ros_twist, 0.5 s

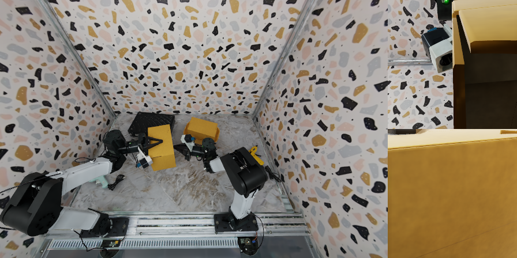R 327 -17 175, 25 97 -2, 97 -25 -3, 0. L 308 50 254, 20 -98 -1, -2 1 -100, 2. Camera -62 -91 791, 64 -3 -77, -3 -100 2

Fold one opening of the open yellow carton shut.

right_twist: {linear: {x: 0.010, y: -0.076, z: -0.001}, angular: {x: 0.01, y: 0.02, z: 0.02}}
right_gripper: {position: 0.000}
left_twist: {linear: {x: 0.001, y: -0.008, z: -0.029}, angular: {x: 0.29, y: 0.26, z: 0.20}}
left_gripper: {position: 0.000}
